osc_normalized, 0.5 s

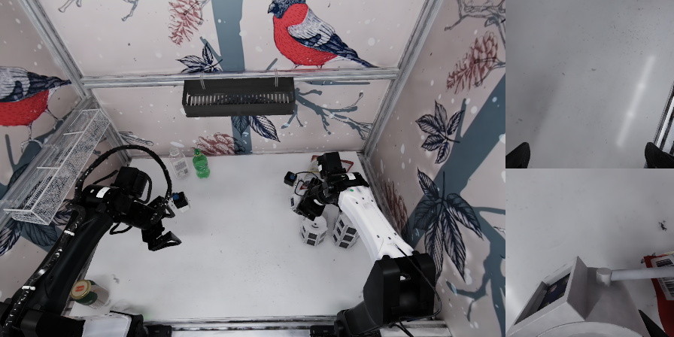R 359 -209 190, 36 33 -87, 84 -52 15, 78. L 248 191 231, 16 -46 -88, -92 -39 4, 94. Camera -97 -62 895, 65 2 -76, 0 -100 -3

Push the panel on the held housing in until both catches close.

[0.038, -0.130, -0.053, -0.206, 0.145, 0.130, -0.38, 0.000, 0.000, 0.000, 0.000, 0.000, 0.000, -0.99]
